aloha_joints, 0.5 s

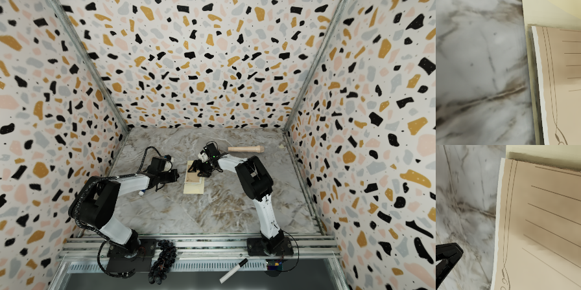R joints 33 125 83 -15 -38 43, 364 58 43, 2 75 -66, 5 -66 -75, 69. L joints -18 94 41 1 14 -24, 350 153 34, 49 -41 -77, -8 -90 43, 0. Camera -126 -61 883, 64 -2 -77, -1 -100 1
[-0.308, 1.643, 0.716, 0.014, 0.245, -0.425, 0.00, 0.568, 2.178, 1.440, -0.265, -0.669, 0.743, 0.73]

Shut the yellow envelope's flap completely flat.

[-0.147, 1.456, 0.677, -0.158, 0.386, -0.270, 0.00, 0.548, 2.087, 1.411, -0.349, -0.668, 0.712, 0.74]
